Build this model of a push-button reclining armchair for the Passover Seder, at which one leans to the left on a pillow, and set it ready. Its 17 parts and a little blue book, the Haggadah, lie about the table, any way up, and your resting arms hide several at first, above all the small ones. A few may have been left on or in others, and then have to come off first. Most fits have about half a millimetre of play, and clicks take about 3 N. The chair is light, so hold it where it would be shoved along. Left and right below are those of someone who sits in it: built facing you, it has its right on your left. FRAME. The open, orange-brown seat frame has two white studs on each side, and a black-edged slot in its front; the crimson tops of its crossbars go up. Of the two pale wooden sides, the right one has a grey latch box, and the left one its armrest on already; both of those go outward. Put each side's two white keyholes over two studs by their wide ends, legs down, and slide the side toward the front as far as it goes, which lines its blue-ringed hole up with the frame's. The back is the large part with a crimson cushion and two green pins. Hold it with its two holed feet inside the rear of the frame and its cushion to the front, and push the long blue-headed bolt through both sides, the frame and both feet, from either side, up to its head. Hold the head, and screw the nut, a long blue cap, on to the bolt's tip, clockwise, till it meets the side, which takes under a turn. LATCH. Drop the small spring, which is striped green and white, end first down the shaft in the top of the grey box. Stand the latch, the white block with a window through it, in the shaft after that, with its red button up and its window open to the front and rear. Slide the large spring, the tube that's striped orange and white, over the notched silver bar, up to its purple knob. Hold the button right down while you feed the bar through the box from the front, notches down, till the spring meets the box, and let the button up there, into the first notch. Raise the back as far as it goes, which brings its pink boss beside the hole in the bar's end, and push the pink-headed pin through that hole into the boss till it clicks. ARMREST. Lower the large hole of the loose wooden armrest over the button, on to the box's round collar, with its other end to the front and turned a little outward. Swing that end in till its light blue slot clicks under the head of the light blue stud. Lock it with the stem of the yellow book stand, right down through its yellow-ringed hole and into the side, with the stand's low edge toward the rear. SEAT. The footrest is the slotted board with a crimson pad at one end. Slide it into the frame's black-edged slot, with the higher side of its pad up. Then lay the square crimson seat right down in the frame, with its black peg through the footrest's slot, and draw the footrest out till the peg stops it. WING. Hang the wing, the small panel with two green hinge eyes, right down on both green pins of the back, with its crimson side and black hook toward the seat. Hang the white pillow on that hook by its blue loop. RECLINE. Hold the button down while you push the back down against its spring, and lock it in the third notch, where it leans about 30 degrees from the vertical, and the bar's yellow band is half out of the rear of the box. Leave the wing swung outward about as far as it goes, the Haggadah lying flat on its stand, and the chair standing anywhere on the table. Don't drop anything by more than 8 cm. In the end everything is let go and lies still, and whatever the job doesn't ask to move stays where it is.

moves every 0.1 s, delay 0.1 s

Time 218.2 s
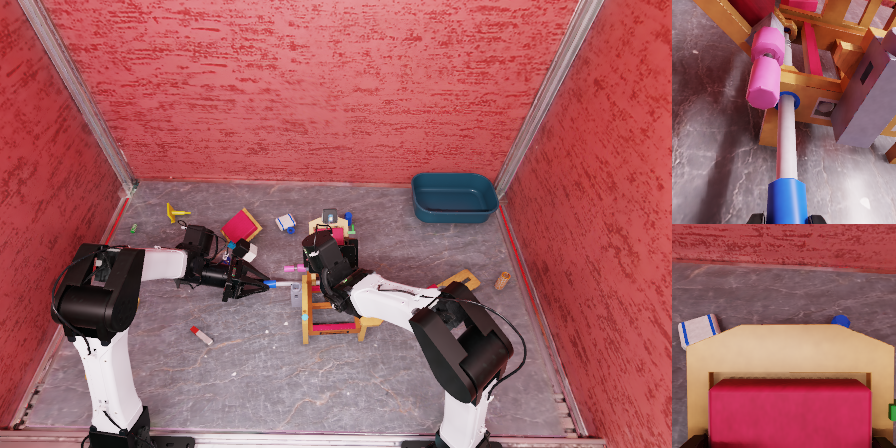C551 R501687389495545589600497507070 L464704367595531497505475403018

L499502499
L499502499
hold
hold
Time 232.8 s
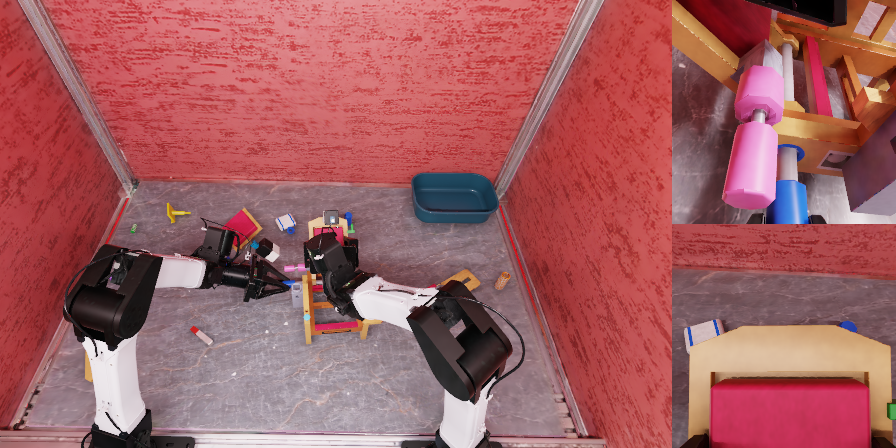C551 R501687390491542591600499510069 L476705368594533498507473404018

R499503499 L498502503501504501500
R499503499500501502490 L500501502500504504500
R499503498501502501490 L501501501501503506500
R498502498501501499490 L502500500502499507500
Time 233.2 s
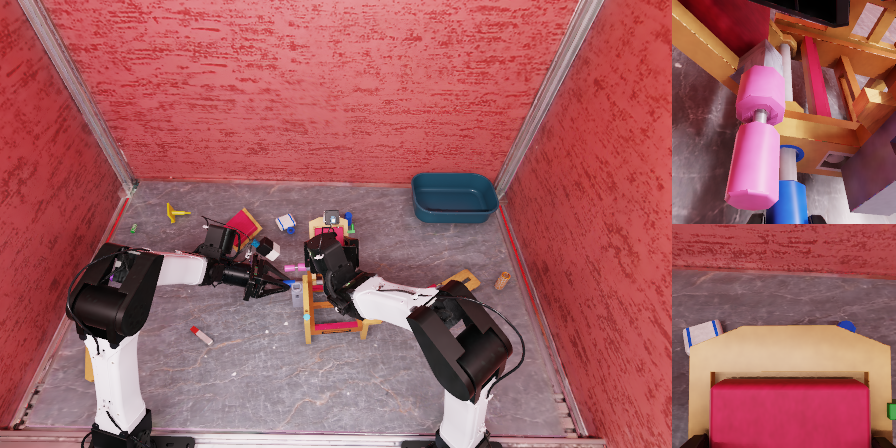C551 R501687390492542591600500509070 L476705368594534495505471404018

R498502498501501498490 L502500499503496506500
R496501498501500497490 L503500499503494503500
R494501499501498497490 L503500498503493500500
R495501500501497497490 L502501500502496497500
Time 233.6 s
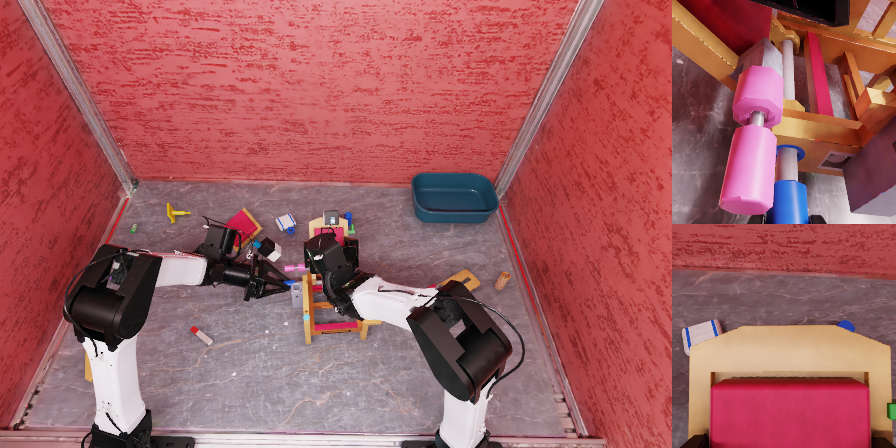C551 R501687390492541591600499509069 L476705368593536497507473404018

R496501501502496498490 L501501502501499496500
R497501501501496500490 L501501503500502498500
R497502502501496501490 L502501504500505500500
R498502501501496502490 L503500503500505503500
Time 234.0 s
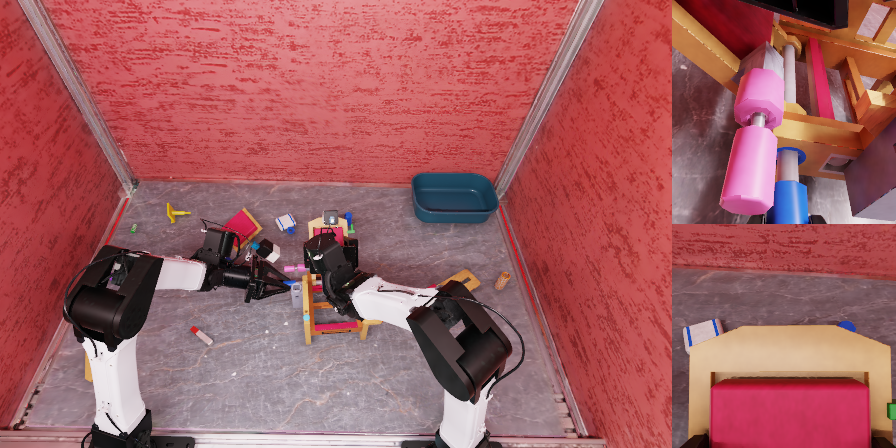C551 R501687390492542591600499509069 L476705368594533498507473404018

R499502501501497503490 L503500502501503506500
R499502500502498503490 L503500501503499507500
R499502499501499503490 L503499501504496506500
R499503498501501502490 L503500500505494503500
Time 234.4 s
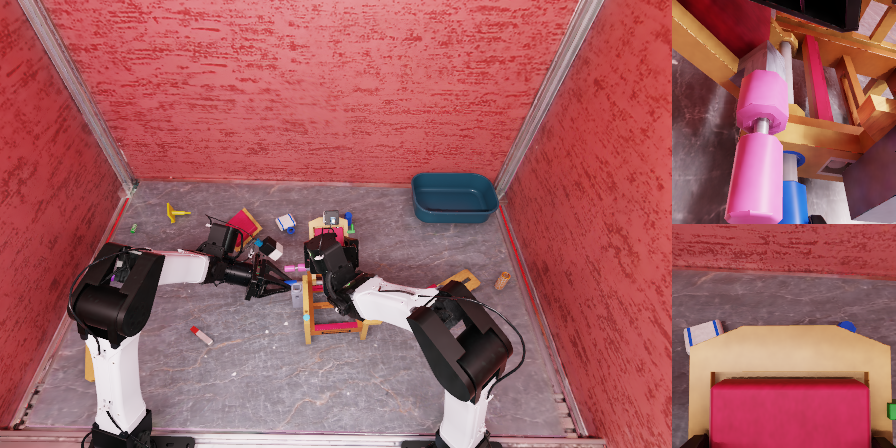C551 R501687390492541591600500509069 L477705368593535494506470405018

R499502498501502501490 L503499499505494499500
R498502499502501500490 L501500501503496498500
R498502499502500499490 L500501503501499498500
R498502500 L502501503500501500500
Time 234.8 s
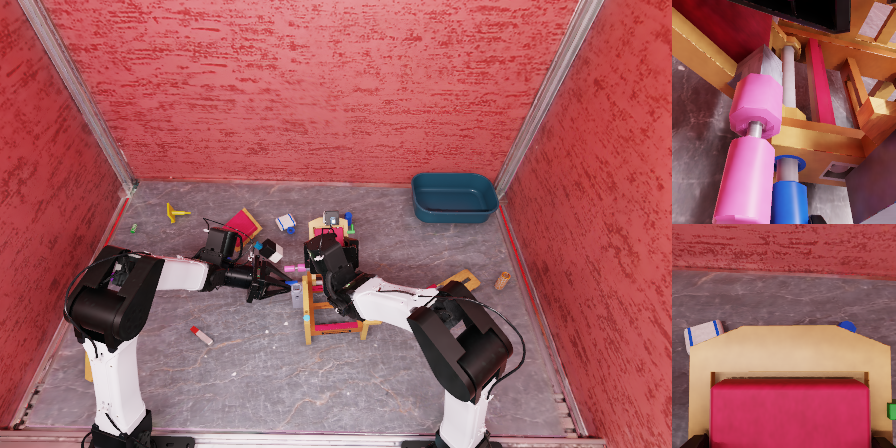C551 R501687390492541591600500509069 L478705367594535499508474404018

R499501501502499500490 L503501502500501502500
L503501502
L502501502
L501501502
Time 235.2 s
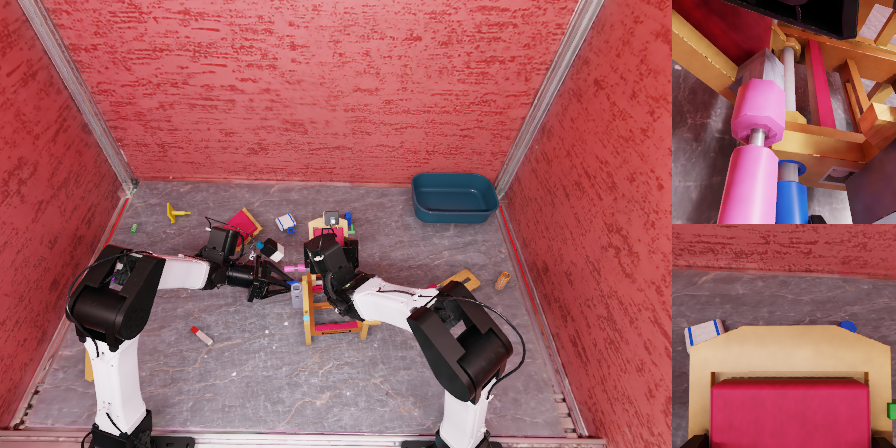C551 R501687390492541591600500509069 L478705367594535498508472404018

L501501502
L500501502
L500501502
hold
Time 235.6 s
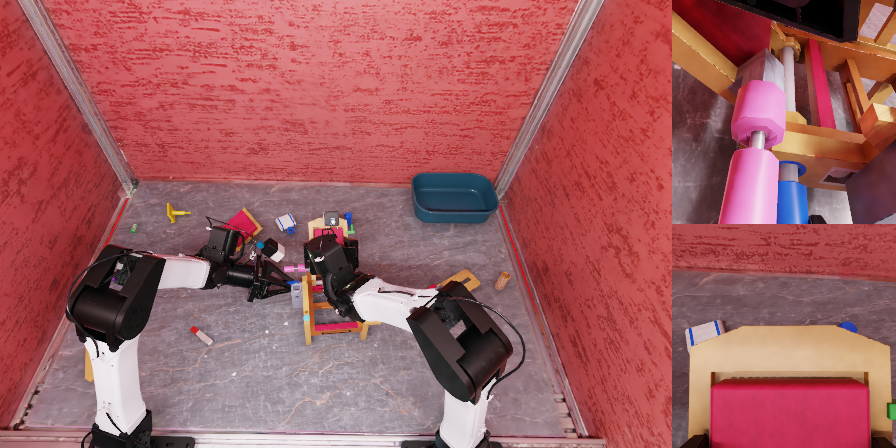C551 R501687390491540591600500510070 L478705367594535497508472404018

hold
hold
hold
hold
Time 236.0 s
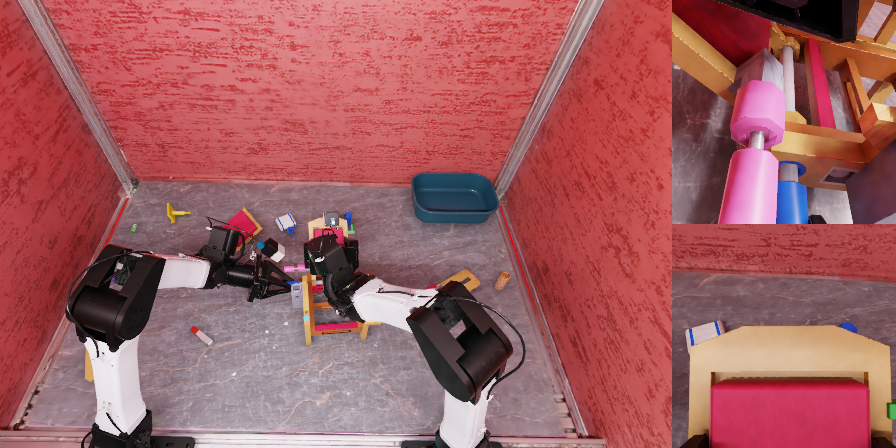C551 R501687390491540591600500510070 L478705367593535497508473404018

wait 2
R498501500500499499490 L500500500
R496501499
R496500500500498498490 L500500499501499500500
R497500501 L501500499501498500500
R498501501500498500490 L500500500501498498500
R499501502500498501490 L499500500501498496500
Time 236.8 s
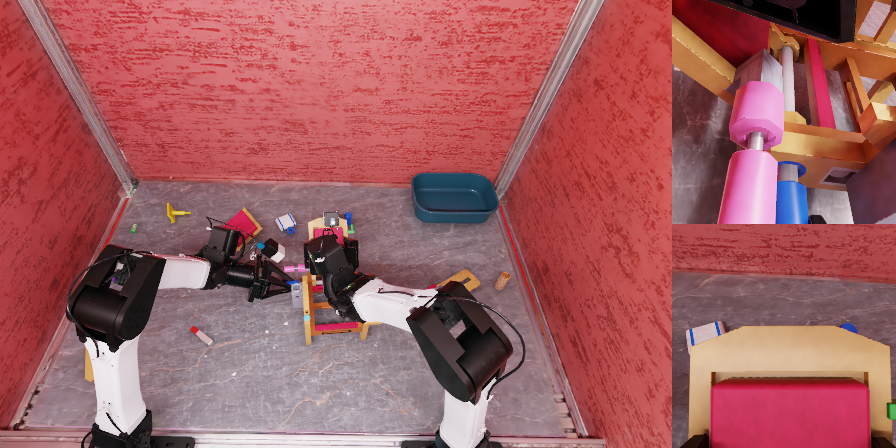C551 R501687390491540591599499510069 L478705367594535498507474404018

R499501500 L499500501500501497500
R499501499499500502490 L499500502500503499500
R499501498499502501490 L501501501499503502500
R500501498499503500490 L502501500499503504500
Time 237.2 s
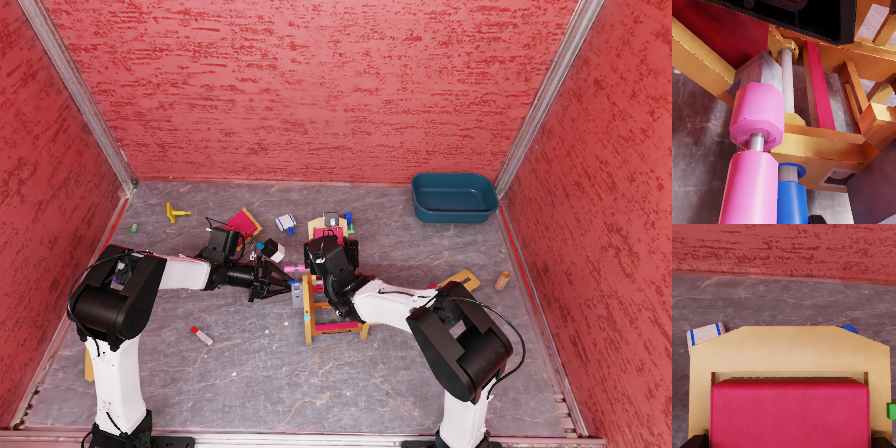C551 R501687390491539592599499510070 L479705367594534498507474404018

R498501498500502499490 L502500499500499504500
R498500498500502497490 L503500498500497504500
R496500498500500496490 L502499498500495500500
R494500498500498496490 L501500497500494498500
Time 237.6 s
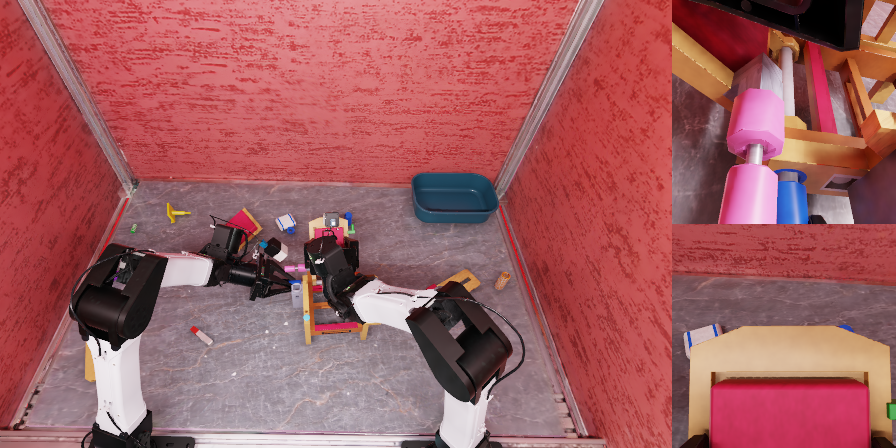C551 R501687389492539592600499509070 L479705368593536496506474404018

R494500500500497497490 L499500498499496496500
R496500501500497497490 L498500500498498496500
R496501501499496499490 L498500500497501498500
R497501501499496500490 L498500500497504499500
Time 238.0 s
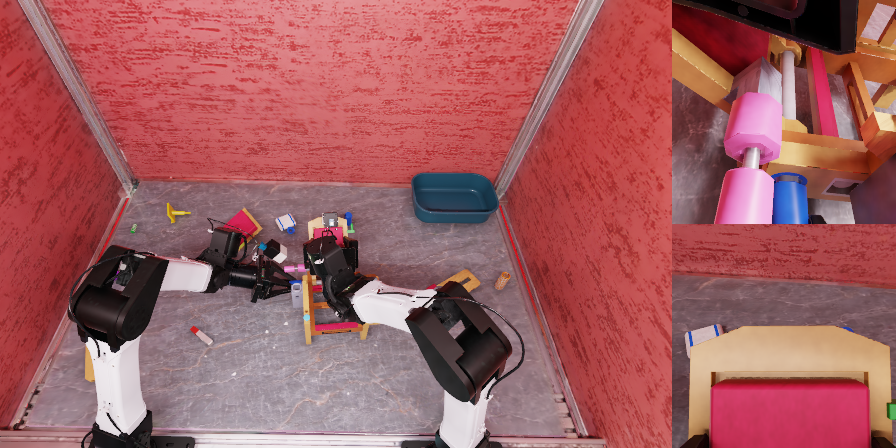C551 R501687389492538592599498510069 L480705368594534499508477403018

R498501501499497502490 L500500500497503502500
R499502500499498503490 L501501499498503504500
R498501498499498502490 L501500499499500503500
R497501497500499501490 L502500498500497501500
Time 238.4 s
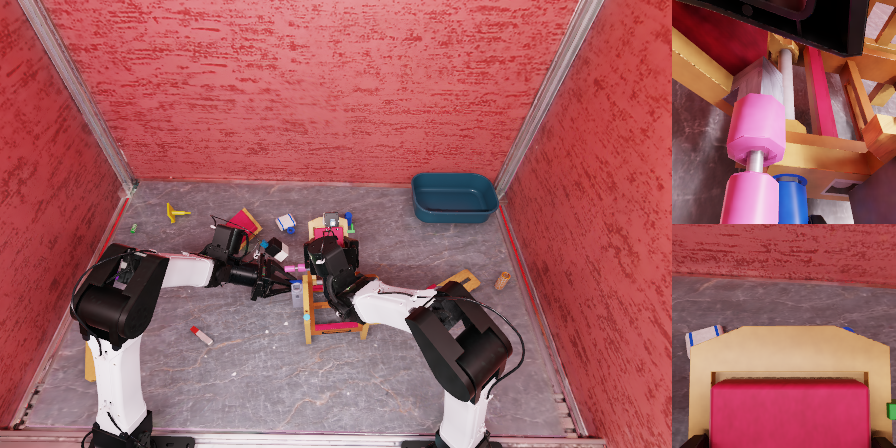C551 R501687390491538592600499510070 L480705368593536496506474404018

R497501497499499499490 L502499498500498499500
R497501498 L502499499501498498500
R497501498 L502499499
R497501498 L502499499
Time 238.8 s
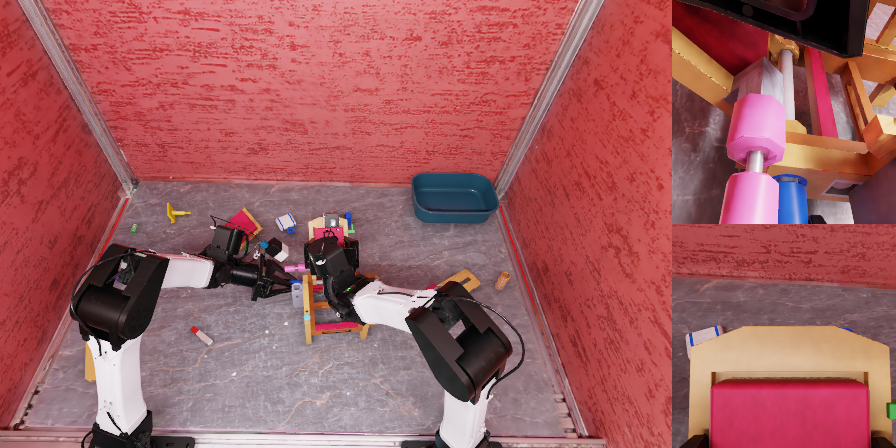C551 R501687390491537592600499510070 L480705368593536497507474404018

R497501498 L502499499
R497501498 L502499498
R497501498 L502499499
R497501498 L501499498
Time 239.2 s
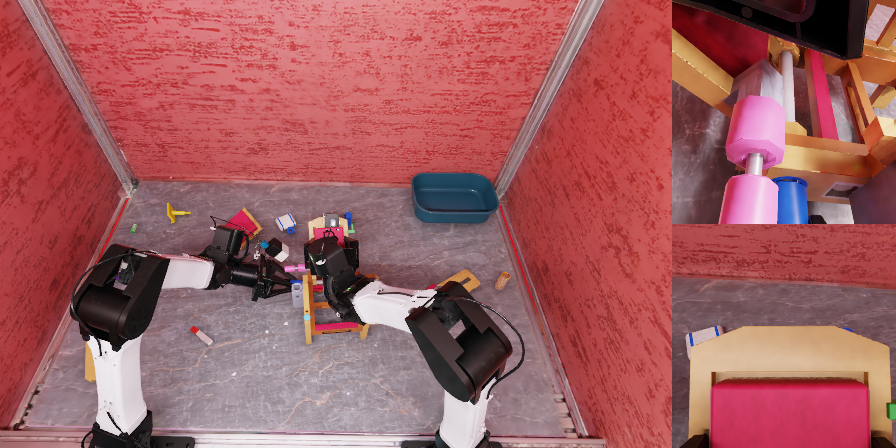C551 R501687390491537592600499510070 L481705368594535497507474404018

R497500498
R497500498
R497500498
R497500498
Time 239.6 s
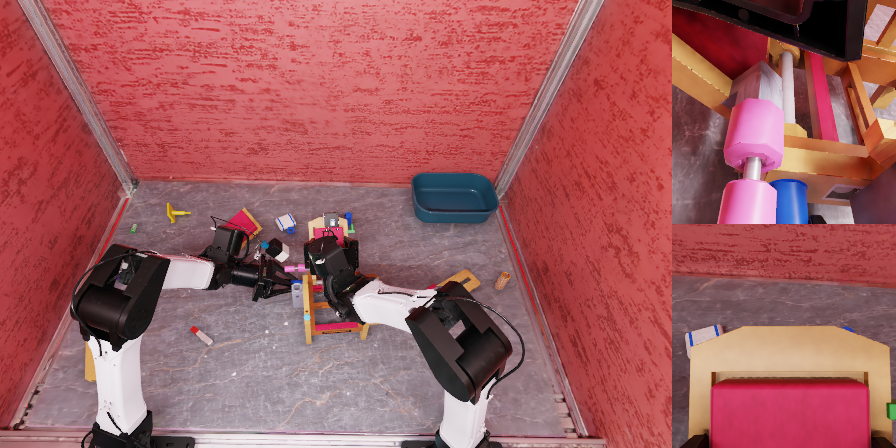C551 R501687390491538592600499510069 L481705368594535497507475403018

R498500498
R498500498
R498500498
R499502501498499499490
R500503503496500499490
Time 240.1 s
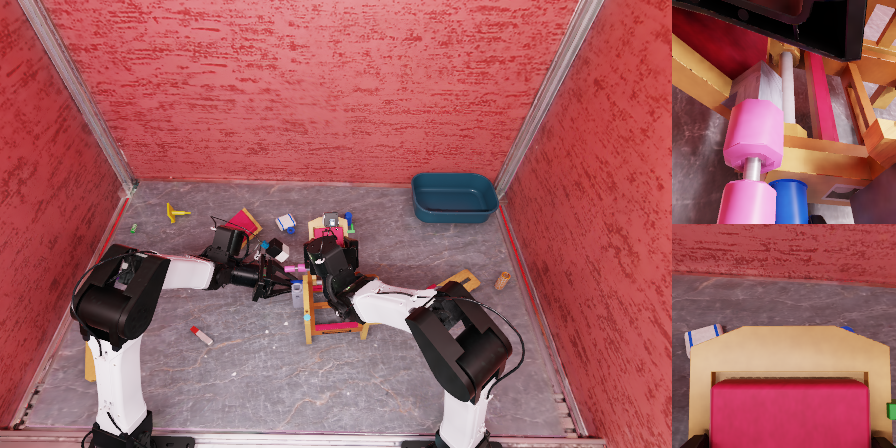C551 R501687390492538592600498510069 L481705368594535497507475403018

R500503503496500499490
R500503502
R500502502
R500502502
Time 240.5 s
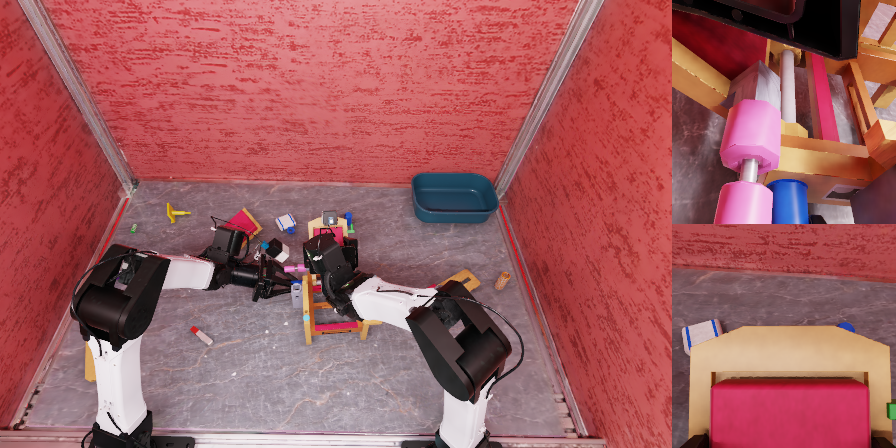C551 R501687390493541591600497509069 L481705368594535497507475404018

R500502502
R500502502
R500502502
R500502502
R500502502
R500502502
R500502502
R500502502
R500502502
R500502502499499501518
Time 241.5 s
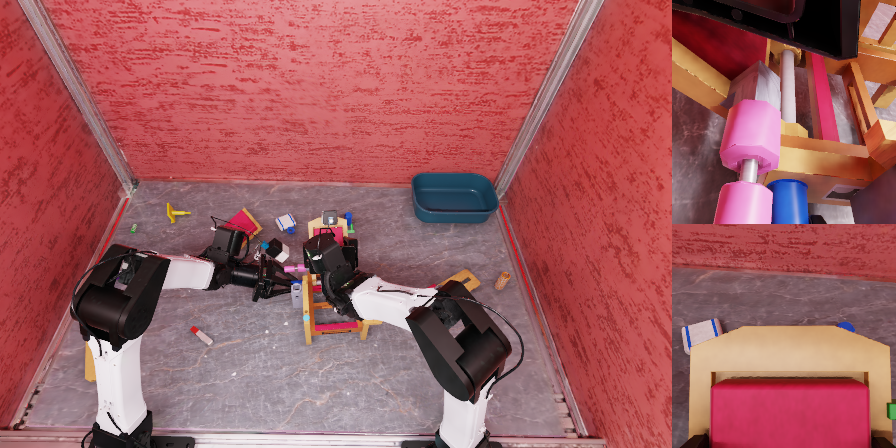C551 R501687390493541591600497509069 L481705368594535497507475404018

R500502502499499501518
R500501502500499501513
R505499505
R505499505
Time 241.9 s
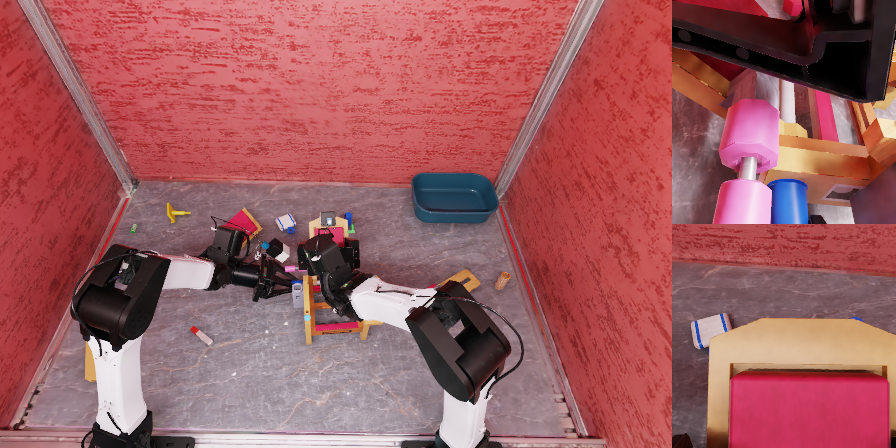C551 R499688389490543590599499511086 L481705368594535497507475403018

R505499505
R505499505
R505499504
R505499503
R504498503
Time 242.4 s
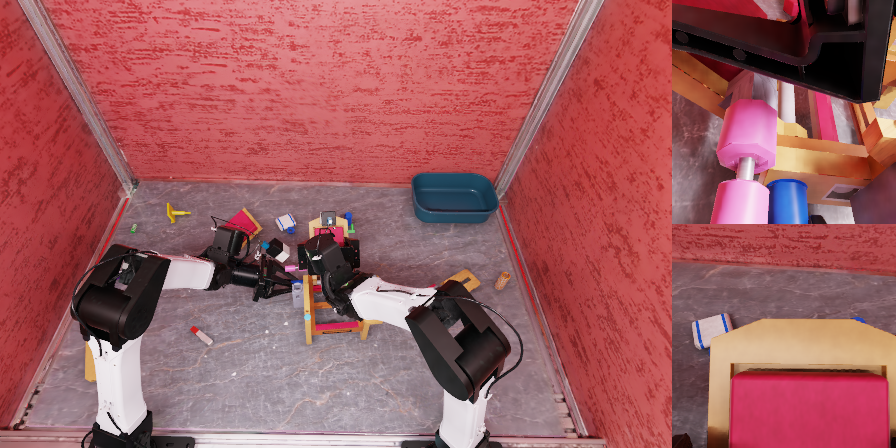C551 R499688389489543590599499512086 L481705368594535497507475403018

R505498503
R504498502
R504498502
R504498502 L499500498
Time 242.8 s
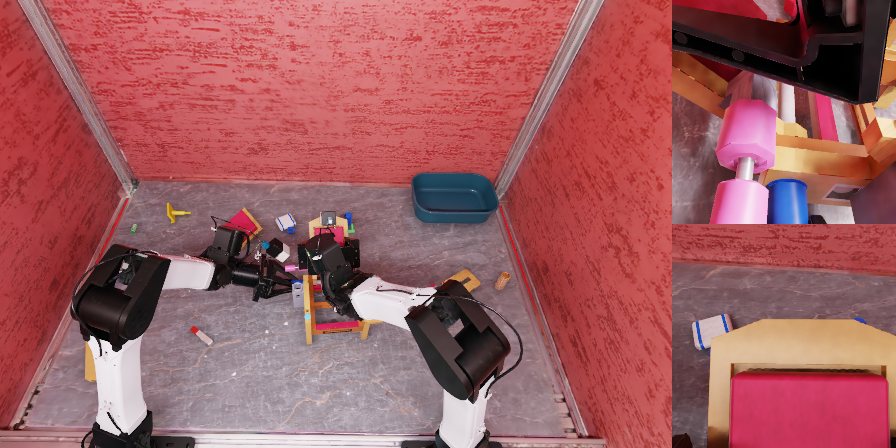C551 R499688390489543590599500512086 L481705368594535498507475404018

R504498501 L499499498
R503498501 L499499498
R503499500 L499500498
R503499501 L499500498
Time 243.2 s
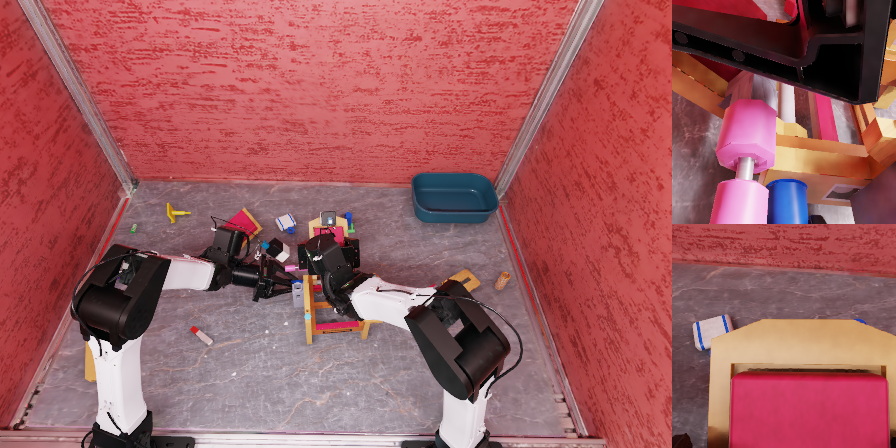C551 R499688390489542590599499512086 L481705368594535498507475404018

R502499501 L499500498
L499500498
L499500498
L498500498
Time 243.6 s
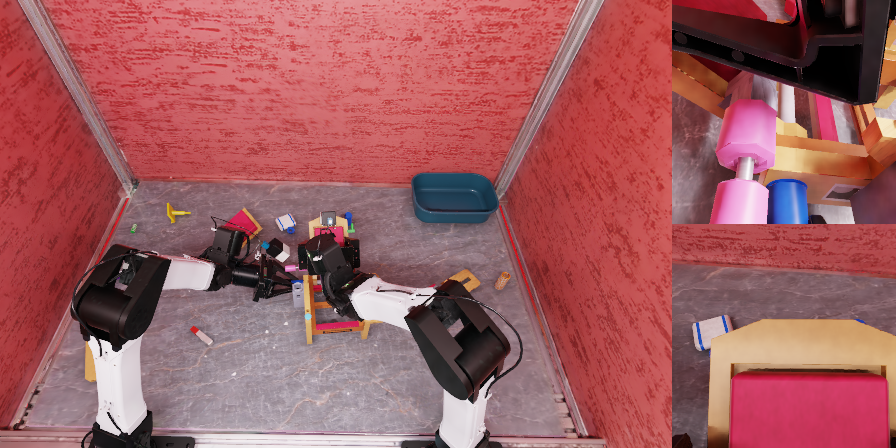C551 R499688390489542590599499512086 L481705368594535498507475403018

R501495492 L498500498
R502492485 L498500498
R505483477 L498500498
R505474470 L498500498
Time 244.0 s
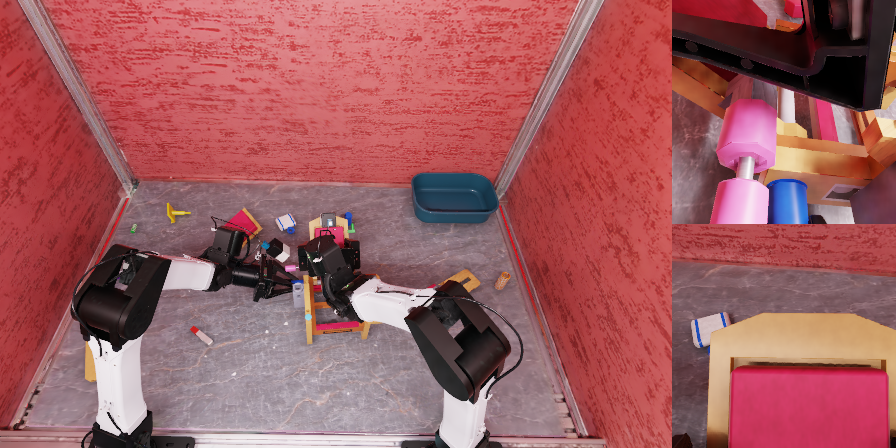C551 R499689388490543590599498512086 L481705368594535498507475403018

R503452480500500500500 L498499498
R503436492 L498500498
R504424502499501499500 L498500498
R502417504499500498500 L498500498
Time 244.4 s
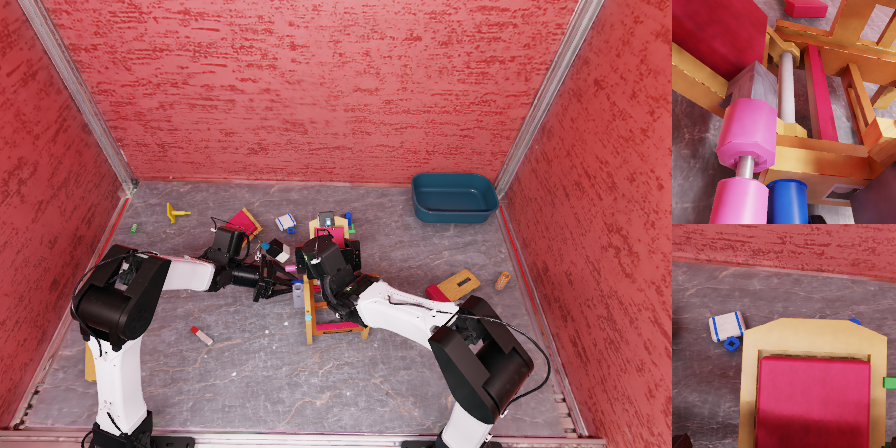C551 R498678383488543589599498514086 L481705368594535498507476403018

R507418502497499496500 L499500498
R511424498495497494500 L499500499
R516454501491492489460
R518481505487487485460
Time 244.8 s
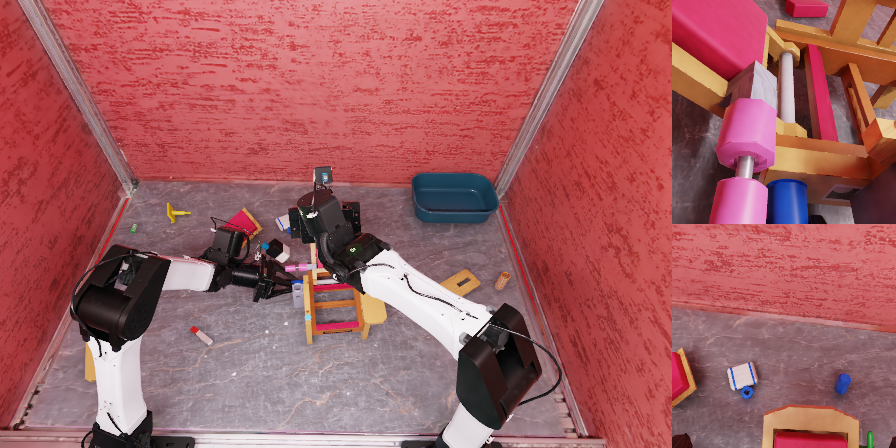C551 R497651387487541590599498516077 L481705368594535498507476403018

R518511510483483482476
R514528514481480481500
R509537514480477483500
R508536513481475485500
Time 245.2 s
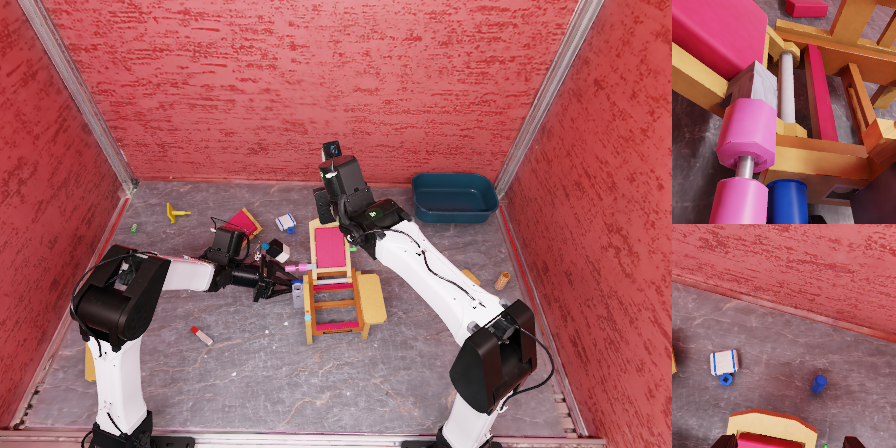C551 R503648392484552584596489525045 L481705368594535498508476403018

R509529512483473489500
R509524512484472493500
R510523511484471496500
R509525511484471499500
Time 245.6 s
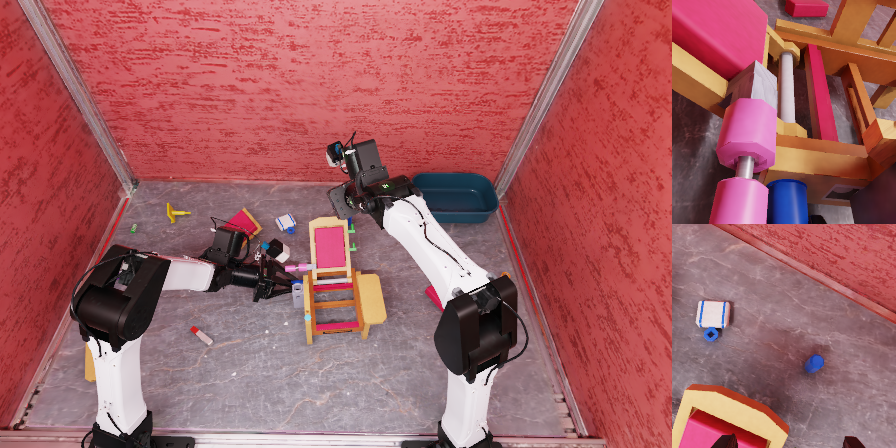C551 R509660401476569568587484547045 L481705368594535498508476403018

R511527509485470502500
R512528507485470505500
R513527506486470509500
R513525505488470513500
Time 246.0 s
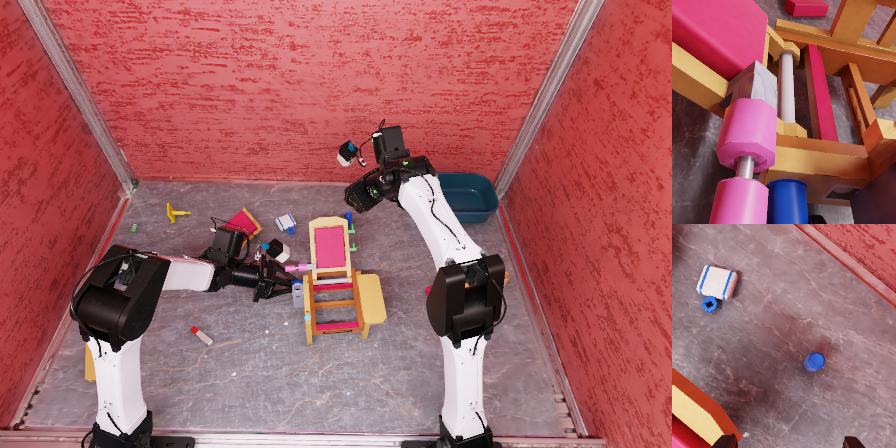C551 R516670411459577549572494569045 L481705368594535498508475403018

R512525503491472516500
R512525502493474518500
R505516496495480516500
R498518497499484513500
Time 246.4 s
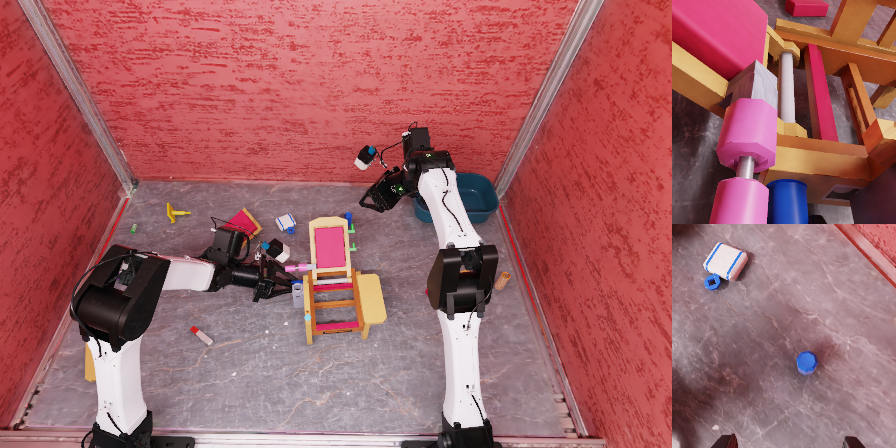C551 R525681418441574534555505583045 L481705368594535498508475403018

R493522497503488510500
R490521501505491509500
R493523506508493508500
R495508513513495508500
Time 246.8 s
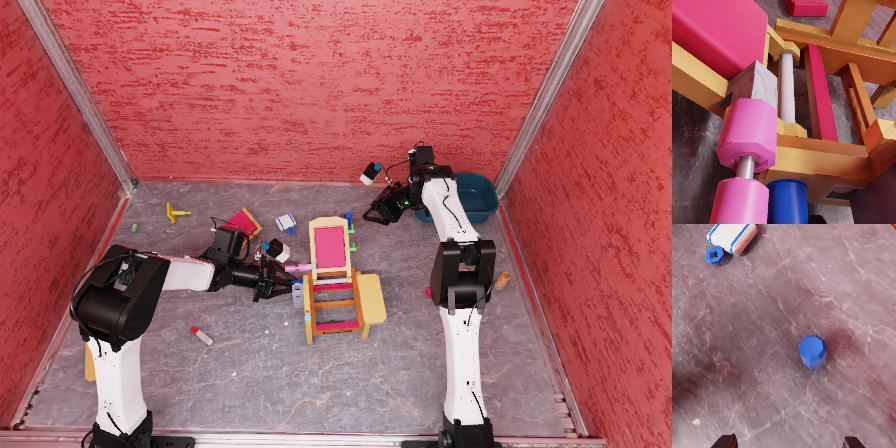C551 R526695418434570527547511587045 L481705368594535498508475403018

R494504514514495508500
R495493511512496506500
R494490510511496506500
R493492507508497506500
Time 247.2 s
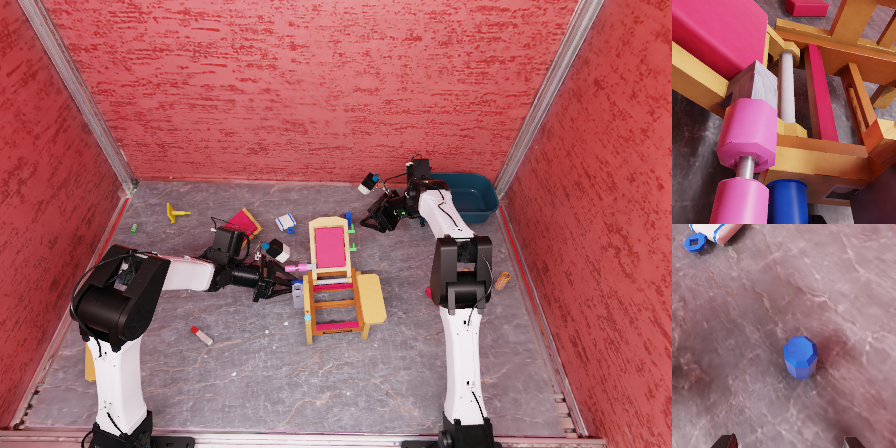C551 R525702422431566531544504590045 L481705368594535498508475403018

R493498503505497505500
R493500501503497505500
R492498500503497504500
R491500499501497504500
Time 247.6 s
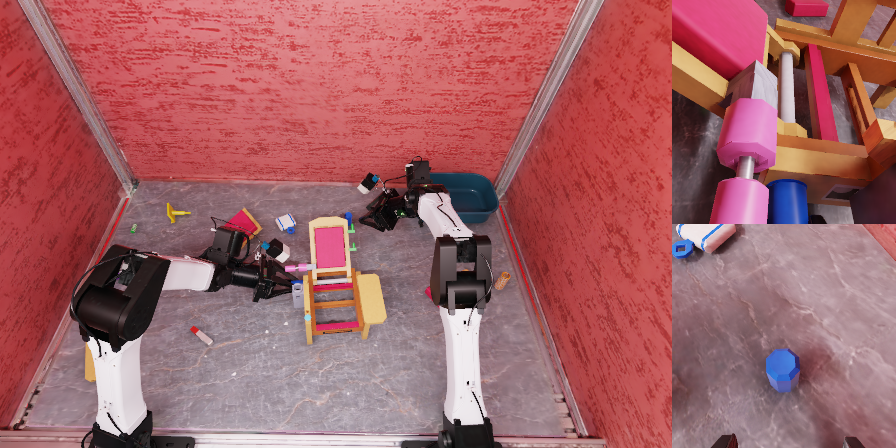C551 R524703424430562535543499590045 L481705368594535498508475403018

R490503497499497503500
R490504498498498503500
R489506498498498503500
R489506497498498503500
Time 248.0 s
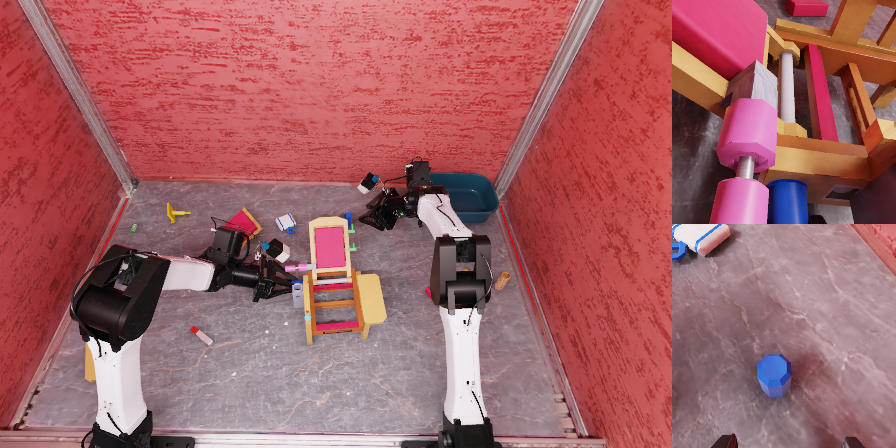C551 R524704426430561536543496590045 L481705368594535498508475403018

R490503497497498503500
R492501496497498503500
R493501495496499503500
R493500495497499503500
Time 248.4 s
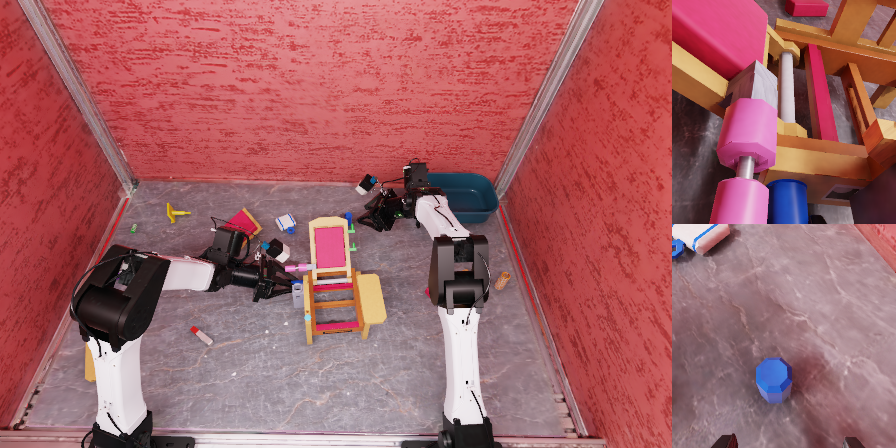C551 R523705426430561536543496590045 L481705368594535498508475403018

R493498495497499503500
R493499495497498503500
R495499496498499502500
R497500497
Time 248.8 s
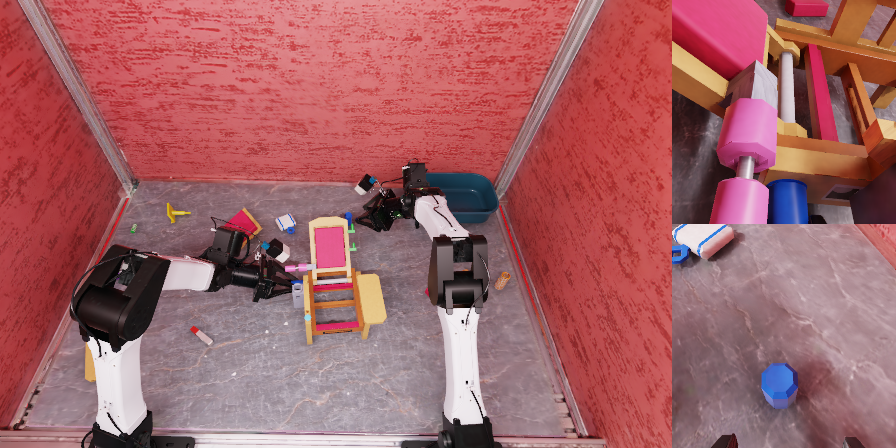C551 R521705426428560535542498591045 L481705368594535498508475403018

hold
hold
hold
hold
